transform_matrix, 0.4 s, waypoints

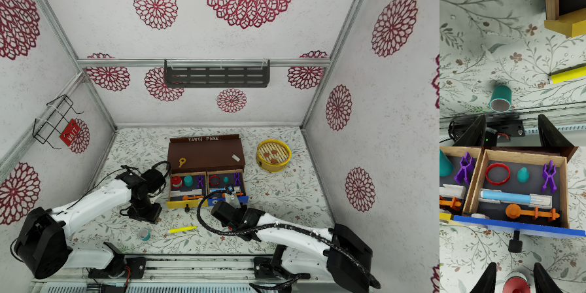R 195 -120 102, 63 13 -76, 20 -98 0, 39. L 152 202 96, -12 5 -99, -21 -98 -2, 57. Camera -139 -87 894, 64 1 -77, 0 -100 -1
right matrix: 0.747 0.199 0.634 0.195 0.153 -0.980 0.128 -0.120 0.647 0.002 -0.763 0.102; gripper: 0.039
left matrix: 0.971 -0.209 -0.116 0.152 -0.205 -0.978 0.049 0.202 -0.124 -0.023 -0.992 0.096; gripper: 0.057

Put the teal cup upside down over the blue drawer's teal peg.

right matrix: 0.747 0.199 0.634 0.195 0.153 -0.980 0.127 -0.120 0.647 0.002 -0.763 0.102; gripper: 0.040
left matrix: 0.945 -0.261 -0.195 0.123 -0.257 -0.965 0.048 0.229 -0.201 0.005 -0.980 0.069; gripper: 0.058
